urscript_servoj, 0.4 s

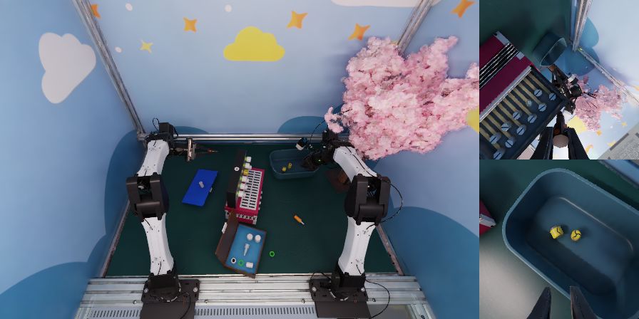R joints -2 122 105 -49 -24 -39, 504 -255 122, 38 39 -84, 66 -75 -5, 21. L joints 6 128 119 -60 69 -62, 493 197 227, 22 -92 -33, 69 -9 72, 16. Camera -131 65 903, 65 -1 -76, -1 -100 1
servoj([-0.0269, 2.1293, 1.8278, -0.8593, -0.4102, -0.6749]) # right
rq_move(198) # right
servoj([0.1092, 2.2290, 2.0700, -1.0428, 1.2003, -1.0908]) # left
rq_move(211) # left

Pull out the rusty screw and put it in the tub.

servoj([-0.0551, 1.8652, 1.5012, -0.5852, -0.3778, -0.4853]) # right
rq_move(202) # right
servoj([0.0342, 2.0474, 2.0316, -1.0169, 0.9855, -1.0926]) # left
rq_move(230) # left
